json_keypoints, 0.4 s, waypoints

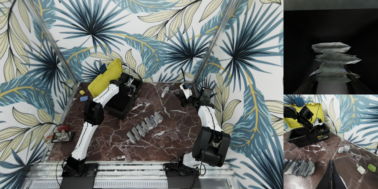R 401 -301 235, 69 62 -38, 67 -74 0, 0. L 573 40 79, 50 -23 -84, -43 -90 0, 56. Camera -118 -58 894, 62 -1 -78, -1 -100 0
{"right": {"points": [318.2, -375.2, 280.3, 394.2, -293.6, 234.7, 407.5, -308.5, 234.7]}, "left": {"points": [513.1, 67.9, 179.9, 556.3, 5.6, 79.4, 588.8, 74.7, 79.5]}}

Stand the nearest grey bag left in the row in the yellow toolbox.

{"right": {"points": [318.2, -375.1, 280.6, 394.1, -293.5, 235.0, 407.4, -308.4, 234.9]}, "left": {"points": [513.0, 68.0, 179.8, 552.4, -2.2, 79.2, 592.4, 82.7, 79.4]}}
